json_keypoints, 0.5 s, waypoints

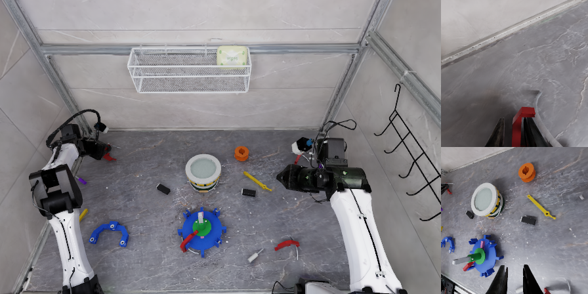R 298 -250 250, 52 42 -74, 9 -89 -45, 18. L 618 447 30, 66 -28 -70, -46 -89 -8, 19. Camera -120 -51 885, 65 -1 -76, -2 -100 0
{"right": {"points": [235.4, -300.9, 339.2, 296.4, -233.3, 258.8, 299.8, -266.8, 242.0]}, "left": {"points": [539.1, 481.2, 114.2, 609.0, 430.0, 28.8, 627.1, 464.9, 31.8]}}

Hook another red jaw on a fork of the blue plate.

{"right": {"points": [235.7, -301.0, 339.8, 296.8, -233.5, 259.4, 300.3, -267.1, 242.7]}, "left": {"points": [540.3, 479.5, 112.3, 611.5, 431.0, 27.0, 627.1, 461.2, 29.7]}}
